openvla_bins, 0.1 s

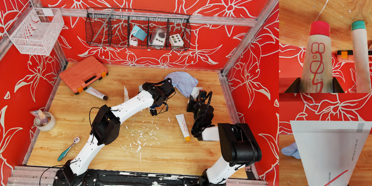R 310 22 929, 3 -71 71, 100 5 1, 33. L 19 1 920, -34 -19 92, -88 39 -25, 40. Camera 883, 3 -56 -83

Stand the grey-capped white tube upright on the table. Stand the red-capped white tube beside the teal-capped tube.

128 128 128 128 128 128 13 128 128 128 128 129 127 13
